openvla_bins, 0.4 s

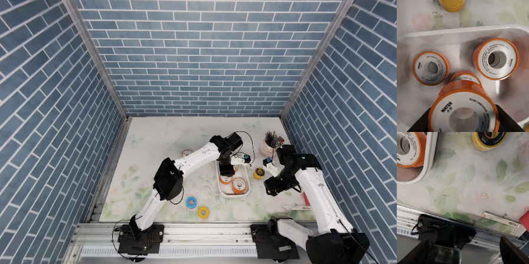R 351 257 748, 0 64 77, 92 -30 24, 80. L 158 193 860, 32 60 74, 0 78 -63, 70. Camera 901, 1 -63 -78

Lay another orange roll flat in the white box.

128 128 128 128 128 128 218 124 154 151 127 123 131 83
